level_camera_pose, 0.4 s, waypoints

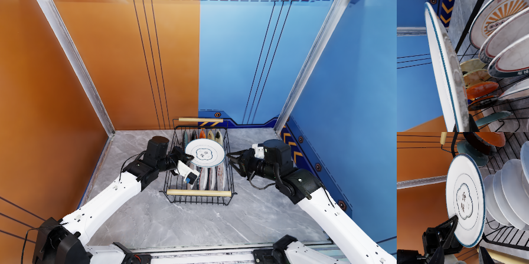R 134 531 382, -66 45 60, 33 89 -31, 31. L -24 584 424, 71 48 52, -36 88 -32, 5. Camera 852, 1 71 70, 100 -1 0
R533633345434545560533589469031 L494646356571548552464588468005

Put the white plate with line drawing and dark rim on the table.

R533633346434545560533589469030 L494640357573542555467591474000
